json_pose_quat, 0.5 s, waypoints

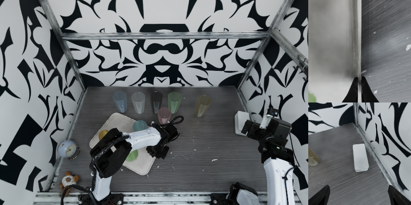R 272 -421 227, 76 -32 -57, -38 -92 0, 89. L 222 45 20, 2 3 -100, -46 -89 -4, 4. Camera -118 66 894, 63 -1 -78, 0 -100 0
{"right": {"position": [0.272, -0.421, 0.227], "rotation": [0.091, 0.869, -0.172, 0.455], "gripper": 0.089}, "left": {"position": [0.222, 0.045, 0.020], "rotation": [0.018, -0.972, 0.235, -0.007], "gripper": 0.004}}

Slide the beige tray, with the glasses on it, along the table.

{"right": {"gripper": 0.090}, "left": {"position": [0.209, -0.059, 0.028], "rotation": [-0.002, -0.990, 0.140, -0.001], "gripper": 0.000}}
